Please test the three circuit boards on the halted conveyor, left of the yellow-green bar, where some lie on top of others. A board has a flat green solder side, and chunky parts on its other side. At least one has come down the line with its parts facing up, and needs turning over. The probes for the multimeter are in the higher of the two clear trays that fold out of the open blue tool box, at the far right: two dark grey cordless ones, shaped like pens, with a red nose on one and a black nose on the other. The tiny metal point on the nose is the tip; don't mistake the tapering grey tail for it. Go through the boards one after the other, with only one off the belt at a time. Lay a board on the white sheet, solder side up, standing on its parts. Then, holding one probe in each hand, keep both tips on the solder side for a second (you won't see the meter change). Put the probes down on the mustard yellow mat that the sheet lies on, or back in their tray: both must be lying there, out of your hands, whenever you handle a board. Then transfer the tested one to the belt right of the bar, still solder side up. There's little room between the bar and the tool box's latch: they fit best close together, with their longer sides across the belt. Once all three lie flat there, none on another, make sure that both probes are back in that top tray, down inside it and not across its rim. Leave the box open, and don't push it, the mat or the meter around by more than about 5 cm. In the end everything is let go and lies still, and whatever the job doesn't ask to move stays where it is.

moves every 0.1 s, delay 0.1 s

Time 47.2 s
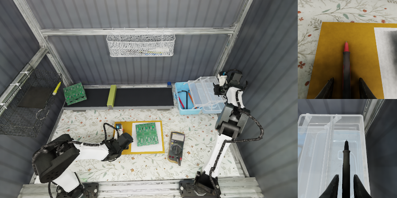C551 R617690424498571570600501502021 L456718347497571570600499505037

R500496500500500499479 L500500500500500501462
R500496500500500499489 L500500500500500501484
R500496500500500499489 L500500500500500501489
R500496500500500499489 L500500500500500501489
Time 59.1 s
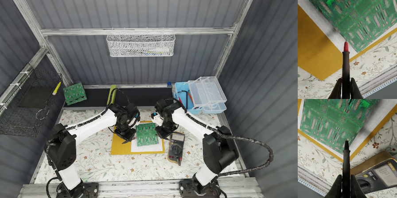C551 R517695338483598495580517557012 L471696335514599490583483446012

R492480514508500505490 L516474522513500491490
R495487510506500504490 L512479518511500493490
R497495506503500502490 L507486512508500495490
R498500504 L503494507505500498490
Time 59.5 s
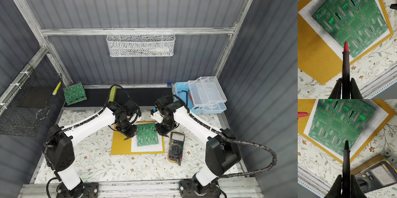C551 R516690341479598501580516558012 L475690339520598499582482445012

R499501503 L501499504
R499501502
R499501502
hold
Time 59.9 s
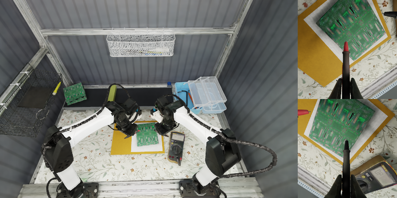C551 R515690342479598502580516558012 L475689341522598502581483444012

hold
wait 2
L500510508514506492490
L499518517528513483490
L486523510537518479490
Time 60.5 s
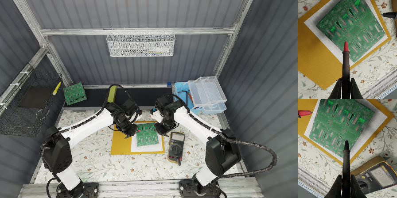C551 R515690342478598503580516559012 L474692340524597506579484441012

L481517510542520475490
L480510509540519477490
L483505507537518479490
R477501517509496506490 L489501509530515483490
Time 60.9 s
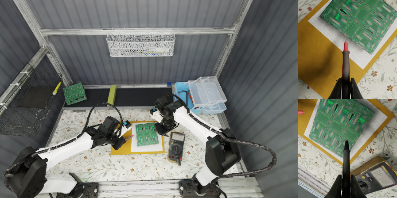C551 R515690342479598502580516558012 L462703336542586529567492426012

R454501534518492513490 L490501508525512486490
R430504543524486517490 L497506510517508491490
R416506544527482519490 L503514509511504494490
R412507541527480519490 L507517506506503496490
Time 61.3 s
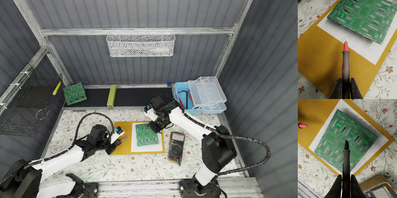C551 R503692350469594513573515566012 L455708337552575541560501420012

R412506539527480520490 L505520503502502497490
R416504537526481519490 L504517500501502497490
R418502536526481518490 L503514500501502497490
R426500531523482516490 L502512498499501498490
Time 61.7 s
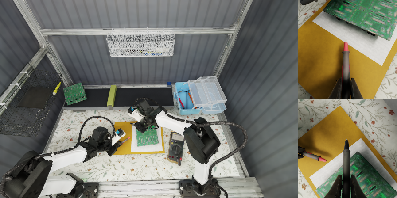C551 R479701359453586523557509582012 L456714337552575541559502420012

R434500526520484515490 L500511497498500498490
R448500520517487512490 L500507497
R457500516514489510490 L500506497
R472506509510493507490 L500505497
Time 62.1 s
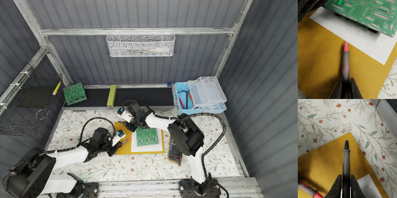C551 R462706365442577527545502590012 L456716337552575540559502420012

R482513505507496506490 L501504498
R490516502505497504490 L501504498
R494519499503498503490 L501504498
R497519496502498501490 L501504497
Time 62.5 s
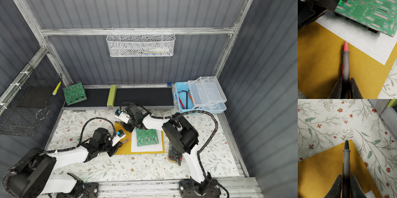C551 R458711367439574529542499591012 L456716337552575540559502420012

R498516496 L501502498
R498512496501499501490
R499510496500499501490
R499508496
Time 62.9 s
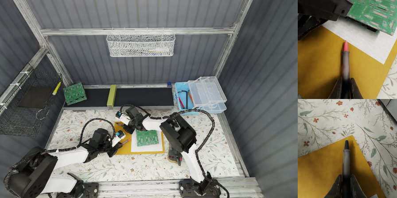C551 R458715367440575528542500591012 L456717336554575540559500419012

R499506496
R499505496
R499504496
R499504496
R499504496
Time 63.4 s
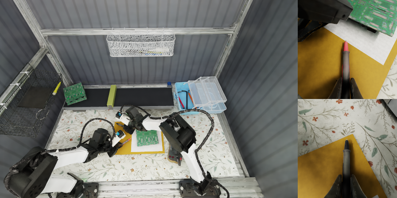C551 R458716367440575528542500591012 L456717336554574540559500419012

R499504497
R498502498
R498500499
hold
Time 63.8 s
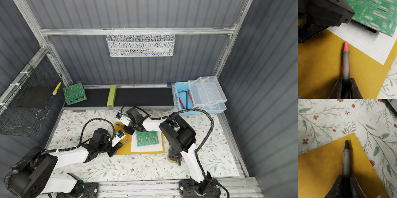C551 R458717366439574528541500591012 L456717336554574540559500419012

hold
hold
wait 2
R501500500500500499515 L499501500500500501515
R501500499500500499515 L499501500500500501515
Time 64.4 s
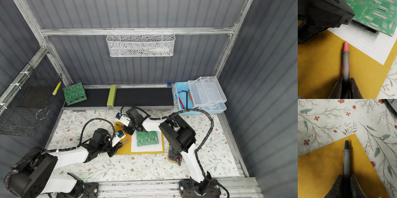C551 R458717366439574528541500591013 L456717336554574540559500419012

R501500500500500499512 L499500500500500501512
hold
hold
hold
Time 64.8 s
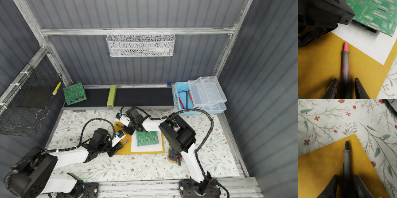C551 R457717366439574528541500591025 L456717336554574539559500419025

R505488496497501496500 L490493483493502504500
R509475493494501492500 L481485465486504507500
R510448501502503491500 L475458474495504503500
R508419514512505493500 L475437488504505498500
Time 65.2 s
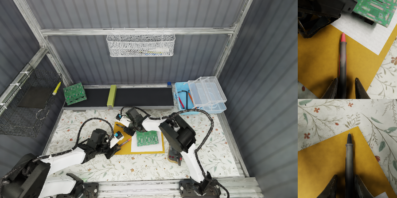C551 R459718364443579524541502591025 L452714332551578536559498420025

R525416506534506488507 L461437514518500498506
R543426495550507481507 L451445532528497499506
R561452472556508474514 L438457545532493508506
R565465466558510472510 L433460553533491516500
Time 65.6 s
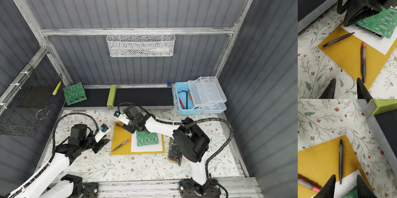C551 R467697360454575547540470587034 L436695339548568555567512427031

R565466468559512474515 L431457561534489528500
R564459469559514477511 L428450569535486537500
R559453467557514484516 L429445574535483544506
R555451463554514490511 L428442574534481548506
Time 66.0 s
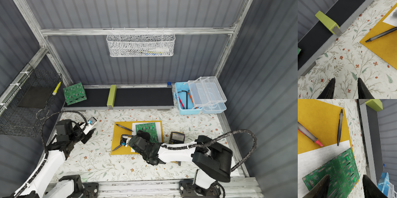C551 R485697341472553580519421559054 L415688355523560577570545444035

R544468469543511495510 L430438571534480548506
R534485474533509498505 L431430570536480549500
R517504490519506499500 L435432566534480547500
R505519500509503498500 L438434561533481546500
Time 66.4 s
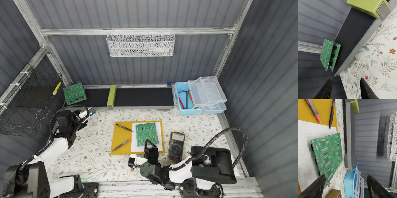C551 R497696328476522594502403523066 L396683375487544589547581466041

R498510506504502502500 L446441553529483540500
R498502507502502504500 L452447545525486536500
R497498511502502506500 L464463536518490527500
R498502514502502506500 L473479529511494519500
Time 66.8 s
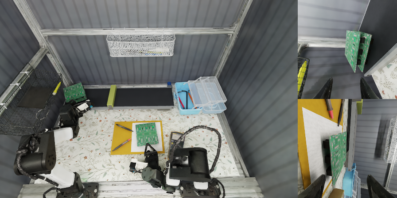C551 R496703327476519595497402519066 L381680391464522590517597483041

R500508514501502503500 L484482517508496512500
R500506512501502503500 L492479510508498507500
R500501510501503504500 L496473506509498505500
R502501508501504503500 L496473506510498504500
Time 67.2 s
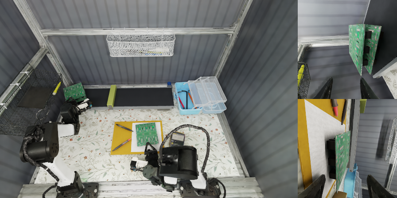C551 R497707330477520595495402519066 L376681395459518590507598483041

R501499507501504503500 L497475506509499503500
R501497506501504504500 L497477505509499502500
R500496506501503504500 L498481504507499502500
R501495505501503504500 L499489502504499501500
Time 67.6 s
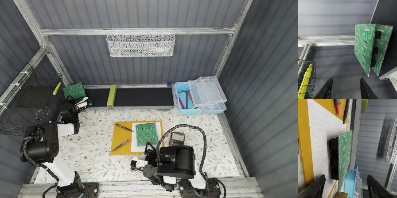C551 R497708331477520595494402519066 L376677397458512590505599489041

R501496505501503504500 L499495501
R501496505501503503500
R501496504501503503500
R501497503501502502500
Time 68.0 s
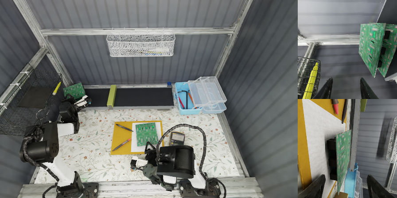C551 R497708332478520596496402519066 L375675397457509590504600492041

R501498501
R502499501
R502499501
hold
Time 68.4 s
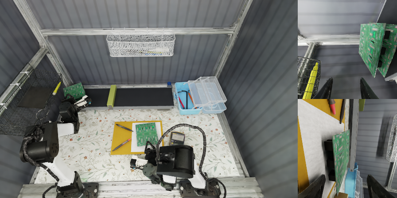C551 R497707332478519596498402519066 L375675397457509590504600492041

hold
hold
hold
hold
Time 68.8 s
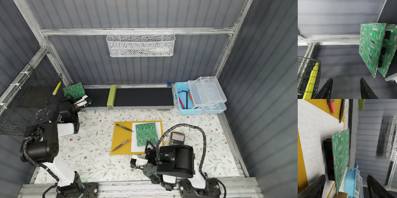C551 R497707332479518596498402518066 L375675397457509590504600492041

R494500506500498500500
R489499513500496501500
R489500517500497500500
R490501518499496499500
R493500510499497499500
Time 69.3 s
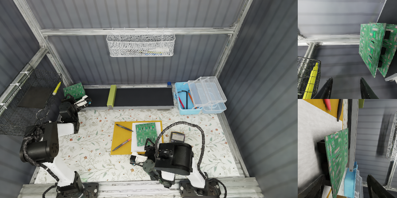C551 R497707337481518597498402518066 L375675397457509590504600492041

R495500504499497499500
R495500498499497499460
R495500498499496500460
R495500498499496500460
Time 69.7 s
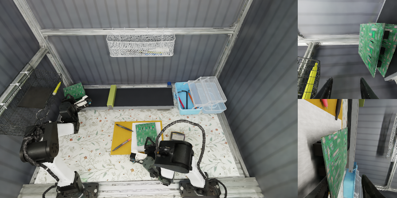C551 R497707339482518597497402518037 L375675397457510590504600491042

R495500498499497500473
R495500498499497500484
R496500498
R496499498
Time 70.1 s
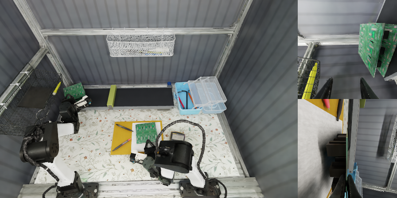C551 R497707339481519596496402518002 L375675397457510590504600491042

R496499498
R499486501502502496498
R502473504504506492498
R496448507508508494498
R492428510511511498498
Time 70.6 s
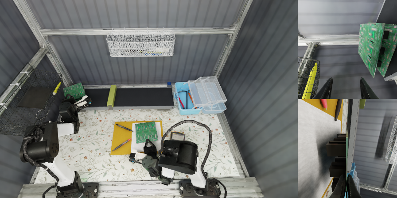C551 R496703340482518597493402517002 L375675397457510590504600491042

R483422519512509501498 L500504506503499500500
R476425526511508502498 L499508513506498501500
R467452543507504500498 L500517517506498501500
R462473558504501499498 L501522517504498500500
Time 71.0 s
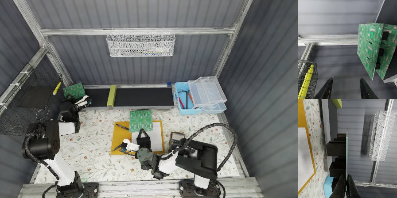C551 R488679346486506599500400506002 L374678399457510590504600491042

R461493567501500497498 L503516513504499500500
R459505567500498495498 L503510511504499500500
R458506565499498496498 L501506509505500500500
R457502565 L499505509504500500500
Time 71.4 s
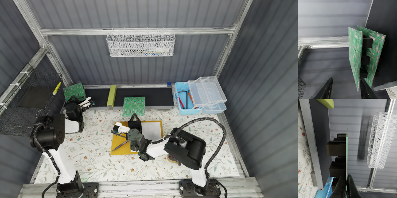C551 R477676367490505599498400505002 L375687404456511589504599490042

R459503566499499500498 L498505507503500500500
R462507566499499501498 L498505506
R467518562498500502498 L499504504
R471525557497500503498 L499505503502500500500
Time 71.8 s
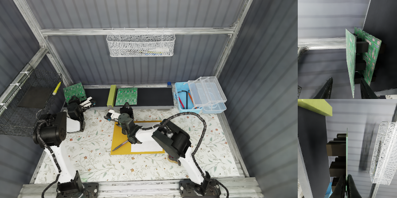C551 R464678389490506599497400506002 L375690406456510589504599490042

R476526547497501504498 L499502501
R480523540497501504498
R487514530499502504498 L500497500
R493507524502502505498 L501497501
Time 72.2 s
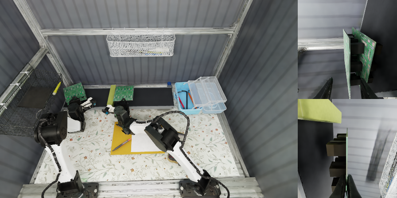C551 R456689405491511599495401511002 L375692407456511589504599490042

R498499515503502505498 L500497500
R500494509503502505498 L500498500
R500490506503502505498
R499487505504502506498
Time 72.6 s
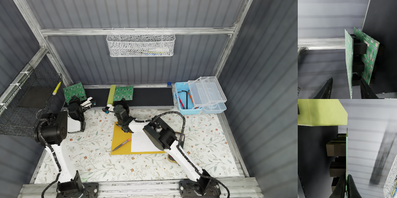C551 R456693408491513599494401512002 L375691407456509590504600492042

R499486505504502506498
R500487505504502506498
R500489504504502506498
R501492503503502505498
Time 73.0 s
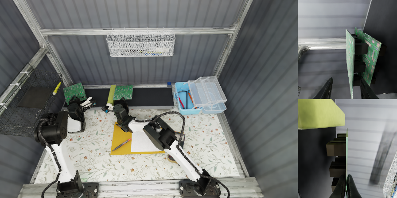C551 R455691409491512599496401511002 L375691407456508590504600492042

R502495502502502503498
R503497501502502502498
R503497501
R502498501
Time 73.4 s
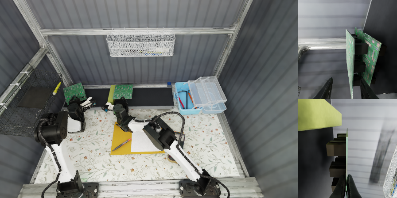C551 R455690409492510599499400509002 L375691407456508590504600492042

hold
hold
hold
hold
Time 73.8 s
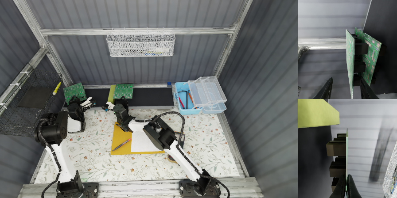C551 R455689410493508599500400508002 L375691407456508590504600493042

hold
R499505500500499500498
R499510500501499501498
R499517500
R499521500
R499519499
R499514499499499500498
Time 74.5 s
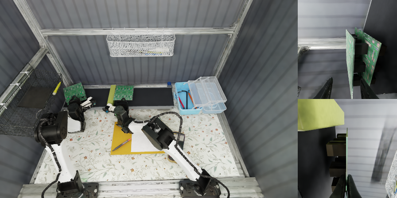C551 R455695410493508599501400508002 L375691407456508590504600493042

R499508499
R499506499499499499498
R499505499500499500540
R499505499499499499540
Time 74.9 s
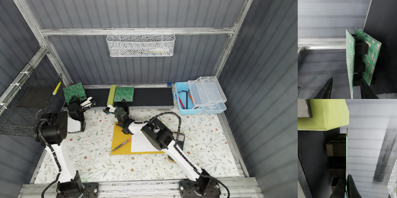C551 R455697410493508599500400508009 L375691407456508590504600493042

R499505499499499499526
R499509499498499498500
R500511499497499497500
R500512499497499496500
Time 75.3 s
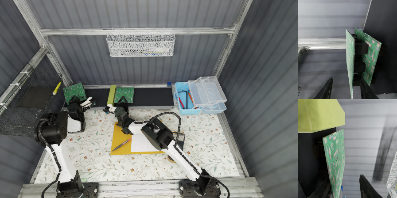C551 R455696410493506600503400506041 L375691407456508590504600493042

R500512499497499496500
R500512499497499497500
R500511499497499497500
R500511499497499497500
R500510499498499497500
R500507499
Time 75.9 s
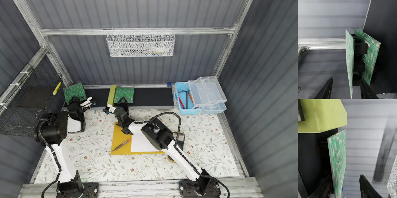C551 R455697410492507599501400508041 L375691407456509590504600492042

R500505499
R501503499
hold
hold
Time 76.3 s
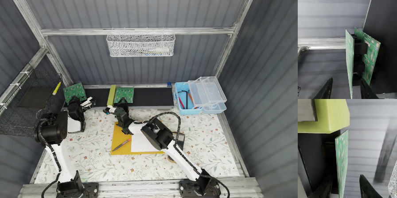C551 R455698410492508599500400508041 L375691407456509590504600492042

hold
hold
hold
hold
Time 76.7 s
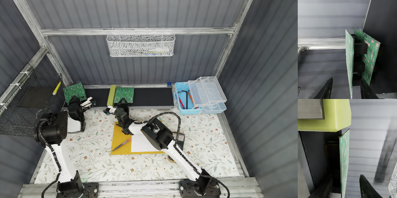C551 R455699409492509599499400509041 L375691407456509590504600492042

R500498500
R500498500
R500498500 L498501507499501500500
R500498500 L497502513
R500498500 L495500518
R500498500 L492495522
